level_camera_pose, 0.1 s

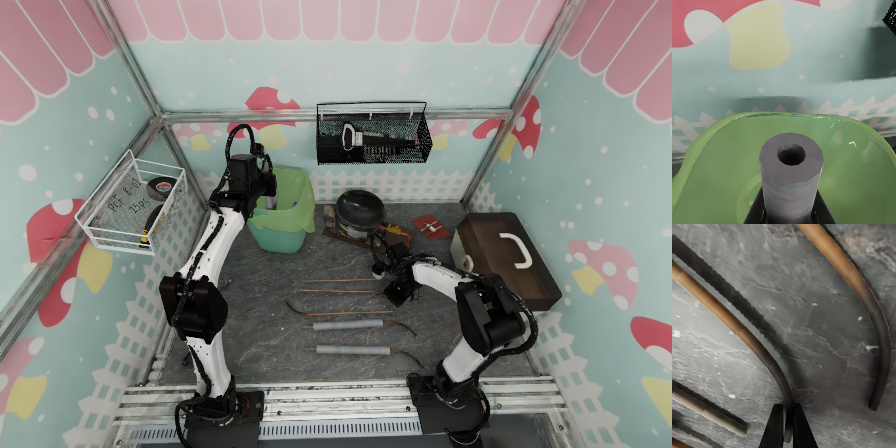R 212 888 402, -7 100 6, 74 2 67, 5. L -209 588 673, 9 43 90, 99 1 -11, 20. Camera 908, 1 77 63, 100 -2 0
R553722351493600506574502567005 L448647418509543590599501489020

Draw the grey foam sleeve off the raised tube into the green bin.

R553722350493600505574502567000 L449650418509544589599501489008
